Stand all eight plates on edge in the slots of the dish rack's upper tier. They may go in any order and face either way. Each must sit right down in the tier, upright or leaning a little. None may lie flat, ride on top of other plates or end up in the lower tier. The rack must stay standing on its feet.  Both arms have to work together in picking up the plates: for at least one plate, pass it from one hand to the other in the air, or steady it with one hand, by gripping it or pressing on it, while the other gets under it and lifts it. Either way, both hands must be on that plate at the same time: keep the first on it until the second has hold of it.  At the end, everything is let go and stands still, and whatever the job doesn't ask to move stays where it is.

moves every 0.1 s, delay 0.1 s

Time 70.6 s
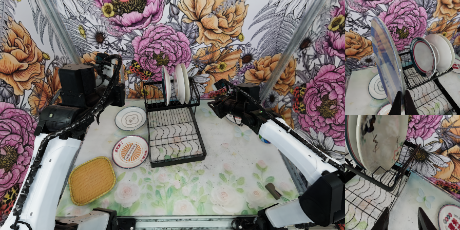C550 R547631375462551577581477555038 L458585359525536590597495475005

R572586516490510448500 L547476523504502484495
R573584513488509447500 L550475520505504481495
R569577510486507449500 L548476522508505482495
R565570507485506451500 L547477524510505483495
R558558506486505457500 L533496523509503488495
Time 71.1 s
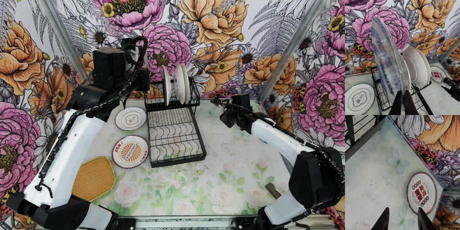C550 R570660380506570571561442553038 L478582367537531588592480467005

R553550504487504461500 L521511522507501492495
R544542504489503469500 L512524520505499495495
R537538503491503475500 L509531517502499497495
R527534501492502482500 L506521512502499497495
R520532498492502487500 L505511508504499497495
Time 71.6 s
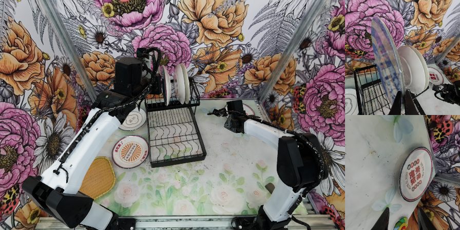C550 R584674382531572563541431559038 L485595373540532586591477466005

R514523497494502491500 L504498506506499497495
R512518497495502494500 L503494504506499497495
R510515496495502495500 L502492502505499497495
R510514496495502495500 L501493502504499497495
R509515496495502495500 L501495501504499497495
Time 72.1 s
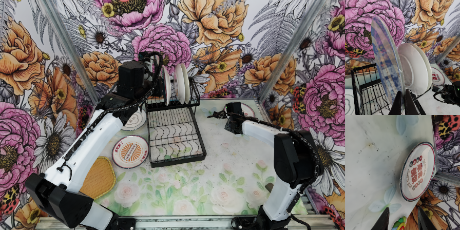C550 R585676383533571562539430560038 L485596375540530587591477466005

R509515495495501495500 L501495501503499498495
R508513496496501496500 L501496501503499498495
R506509496497501497500 L500494500502498498495
R503503498 L499495500
L499497499
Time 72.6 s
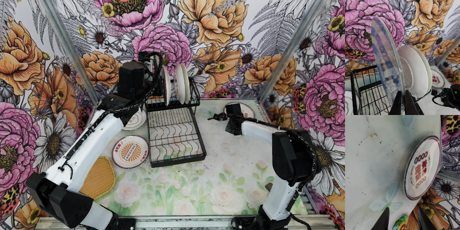C550 R587679382537572559537431562038 L485595376539527588591476466005

L499498498
L500499498
L500499498
L500499498
L499499498
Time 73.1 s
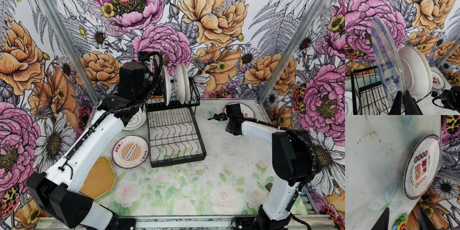C550 R588679381537572559537430562038 L485595376539527588591476467005

L499499498
L499499498
L499499498
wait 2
L500502500
L500503500
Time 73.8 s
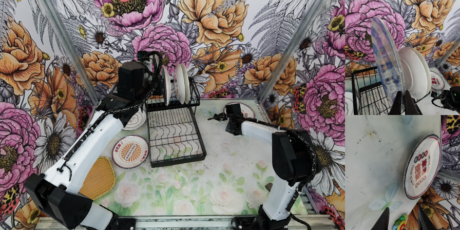C550 R588679381537572559537430562038 L485594375539526588591476467005

L500503500
R501502502 L502506504503499501495
R503503505 L504508507507498500495
R505507510 L507519507507499501495
R508509515501500501500 L508524507506500502495
R510509520503500502500 L505526506505499504495
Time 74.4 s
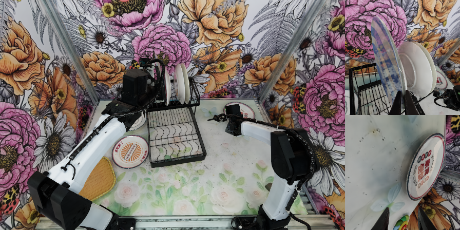C550 R589684381538574556536432564038 L487604376538527588592477468005

R510507526505499503500 L502526506504499506495
R507505529507498503500 L502516505504499508495
R505505530507498503500 L504509505504499510495
R504503529507498502500 L507502505505500509495
R504502529507498502500 L508503506503500508495
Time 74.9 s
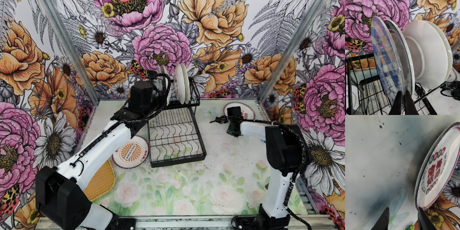C550 R593692385538575554537434565038 L488614376536531588593485468005

R505497530507498502500 L505503507502500505495
R506495530506498502500 L503503508502499504495
R507496527505498502500 L502504509501499503514
R507496524504498502500 L502504508501499503510
R505496520503498502500 L503505508500499502507
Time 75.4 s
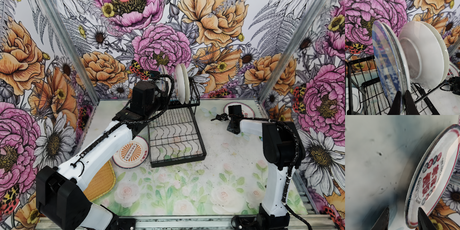C550 R596693392538573557538431562038 L489612376535528589594488467012

R503496517502498502500 L502518505495500504500
R501497513502498501462 L497523491491500505500
R500496510502498501462 L492525479489500506500
R500496508502499501483 L487520467490500505515
R499499505500499502494 L483514457491500504515
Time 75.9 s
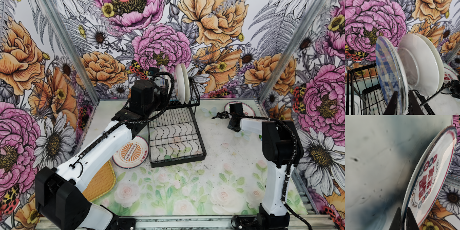C550 R597692396538571559537430561007 L488608375535524591594490467018

R498500505500498502494 L485511462493500503508
R498500505500498502494 L489514471493500503500
R500486504504499499494 L494525484490500504500
R502473502507500496494 L497535493488500505500
R496456496510500494494 L498537496488500505500
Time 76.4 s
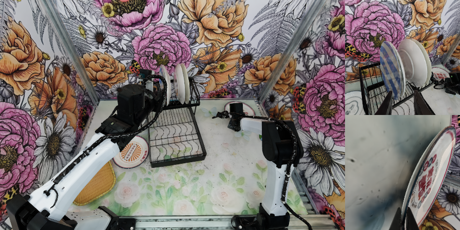C550 R598692396538571559537429561007 L484601364536519591593489466029

R490438490512500494494 L498534496489500505500
R488429488513501494494 L499534497489500505500
R486424491515501494495 L498532497489500505500
R488433496515501494496 L499529497491500504500
R494436501517503495496 L499521497493500503500
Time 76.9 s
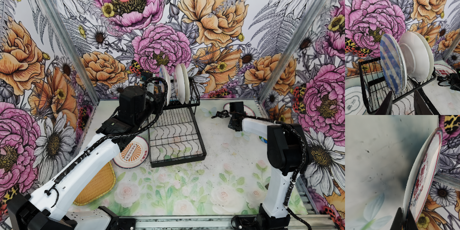C550 R593682391538569562532428561005 L484606363535526590594490467029

R501442505517504495496 L499513498495500501500
R504447507517505496496 L500503499
R505450507516505496496
R504452507516505496496 L501497501
R504451508516505496496 L501496501
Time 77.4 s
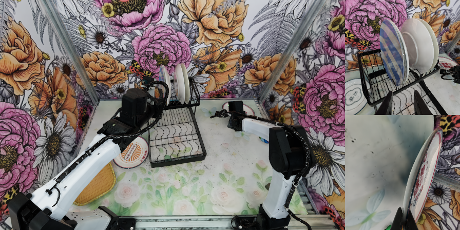C550 R592680390538569562531427562005 L483611363534532589594491467029

R503451509517505497496 L501496501
R503452510516504497496 L501496501
R503460510515504498496 L501496501
R503472509512503499496 L501496501
R502486508508502500496 L501496501
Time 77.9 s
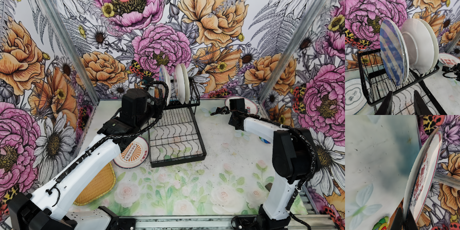C550 R593668391543559568530420552005 L483611363534532589594490467029

R500497505503500501496 L501496501
R499501502 L501496501
R499503501 L500496501
R499503501 L500496501
R499503501 L500498501
